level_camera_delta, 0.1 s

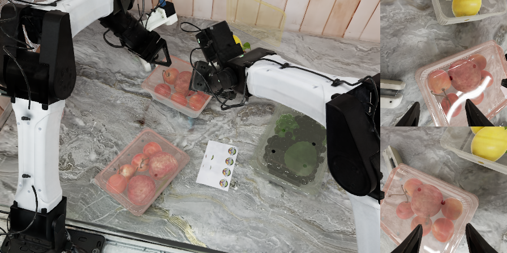R 44 633 535, -21 80 56, 96 29 -5, 58. L -73 626 612, 54 84 7, 60 -32 -73, 56. Camera 720, 0 84 54, 100 -1 0

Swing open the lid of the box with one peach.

R503502500500501499500 L501508499498501500499
